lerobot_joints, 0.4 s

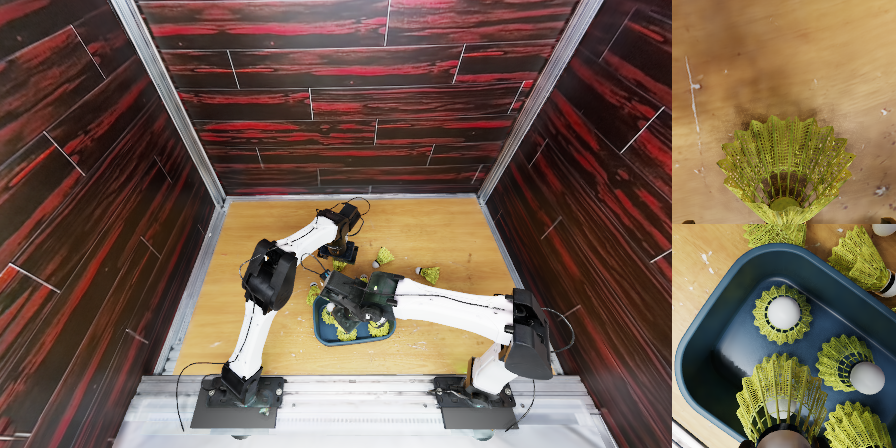R joints 68 95 80 -55 10 23, 166 32 162, 27 23 -93, 68 -73 2, 24. L joints -34 128 106 -60 -3 -20, 393 52 66, 15 -4 -99, -25 -97 0, 76. Camera -118 45 884, 63 2 -77, 0 -100 -2
{"right_j1.pos": 67.7, "right_j2.pos": 95.3, "right_j3.pos": 79.7, "right_j4.pos": -55.2, "right_j5.pos": 10.0, "right_j6.pos": 23.3, "right_grip.pos": 28, "left_j1.pos": -34.4, "left_j2.pos": 127.9, "left_j3.pos": 106.1, "left_j4.pos": -59.6, "left_j5.pos": -2.7, "left_j6.pos": -19.6, "left_grip.pos": 86}

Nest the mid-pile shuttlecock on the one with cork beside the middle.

{"right_j1.pos": 67.6, "right_j2.pos": 96.7, "right_j3.pos": 67.5, "right_j4.pos": -43.1, "right_j5.pos": 9.2, "right_j6.pos": 23.3, "right_grip.pos": 21, "left_j1.pos": -34.2, "left_j2.pos": 131.1, "left_j3.pos": 102.2, "left_j4.pos": -53.7, "left_j5.pos": -2.4, "left_j6.pos": -19.1, "left_grip.pos": 80}
